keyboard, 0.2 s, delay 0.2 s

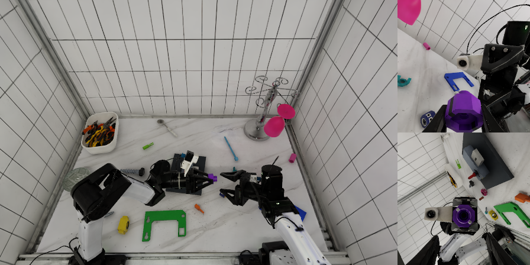R 87 715 365, -82 34 46, 1 81 -59, 61. L 34 738 391, 100 2 3, 4 -59 -80, 37. Camera 893, -1 76 65, 100 1 0

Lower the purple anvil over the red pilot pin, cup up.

L> a8 r1 w8 j7 x37
